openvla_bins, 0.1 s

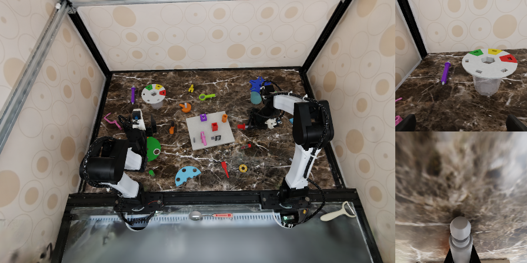R 258 -23 1036, -36 45 82, 1 88 -47, 14. L -260 -62 950, -15 -78 61, 99 -7 16, 93. Camera 923, -2 -47 -88

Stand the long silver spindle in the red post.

126 126 123 133 130 121 0 128 129 123 126 134 140 236
